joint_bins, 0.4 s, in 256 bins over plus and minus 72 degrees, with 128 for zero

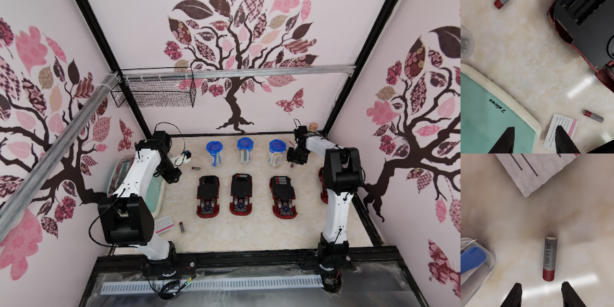R joints 1 123 92 -43 0 22, 473 -292 50, 28 1 -96, -33 -94 -11, 37. L joints 1 90 80 -71 1 46, 310 304 181, 18 0 -98, -70 -70 -13, 39. Camera -150 49 860, 65 0 -76, -3 -100 -3

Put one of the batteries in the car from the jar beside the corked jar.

128 130 127 131 128 127 104 128 128 128 128 128 128 108
